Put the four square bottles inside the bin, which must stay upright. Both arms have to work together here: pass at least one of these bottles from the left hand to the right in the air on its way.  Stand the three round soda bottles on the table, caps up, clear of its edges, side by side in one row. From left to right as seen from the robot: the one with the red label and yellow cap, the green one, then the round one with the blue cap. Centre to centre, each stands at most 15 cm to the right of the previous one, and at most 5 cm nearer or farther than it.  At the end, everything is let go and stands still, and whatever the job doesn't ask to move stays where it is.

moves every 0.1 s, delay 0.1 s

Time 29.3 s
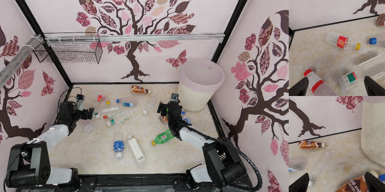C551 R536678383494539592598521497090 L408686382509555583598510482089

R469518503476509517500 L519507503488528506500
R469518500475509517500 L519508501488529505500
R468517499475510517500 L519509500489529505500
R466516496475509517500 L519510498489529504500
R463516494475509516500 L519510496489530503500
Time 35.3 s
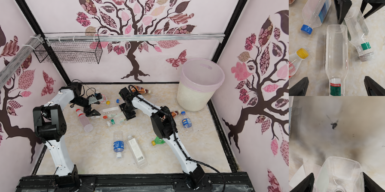C551 R467714384464593509550527418074 L426697386558580513524498403089

hold
R499497502501499500467
R500497501501499500467
R500498501500500500482
R500498501500500500483
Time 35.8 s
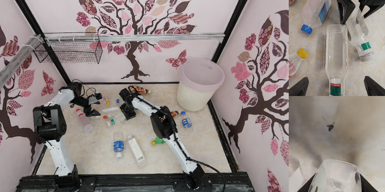C551 R467715384465593508551527419058 L426697386558580513524498403089

R500498501500500500483
R500498500500500500483
R501493498
R503489496
R506481491
R508473486
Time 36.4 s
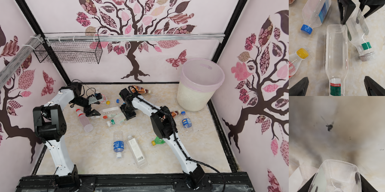C551 R467715383465593508552526419058 L426697386558580513524498403089

R513461480
R515450478
R521436479504500501490
R526428480505499500490
R535426487508499499490
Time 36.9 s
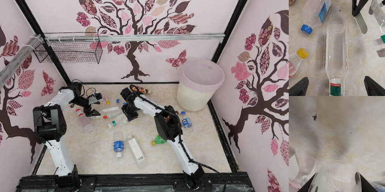C551 R472705376466594506553524419058 L426697386558580513524498403089

R544429492510499498490
R549439498511499495490
R552446506513499494490
R546457509512499494490
R539464508511499494490
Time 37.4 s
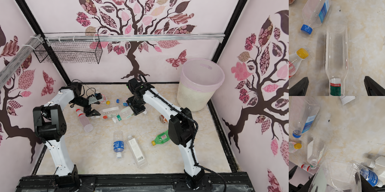C551 R483683374466593515555532423058 L426697386558580513524498403089

R527475503508499495490
R517482501506499497490
R511484500505500499490
R509484500504501500490
R508484500504501500490
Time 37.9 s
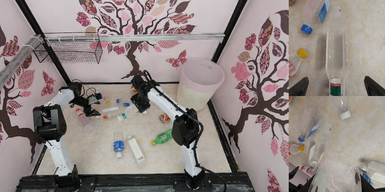C551 R491678376470594519559534426058 L426697386558580513524498403089

R508484501504502500490
R507485501504501501490
R506489501503501501490
R503496501
R501503500
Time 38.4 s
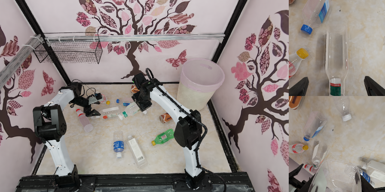C551 R493672376470592524558538427058 L426697386558580513524498403089

R499507500
R498506500
R498505501
R498504501
R498504501
R498503501
R498503501
R498503501
R499503501
R499504501
R499503501
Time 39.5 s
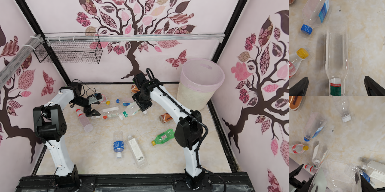C551 R493673376470592524558537427058 L426697386558580513524498403089

R499503500
hold
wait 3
R508492504502500499490
R515486508505500498490
R528474513509500496490
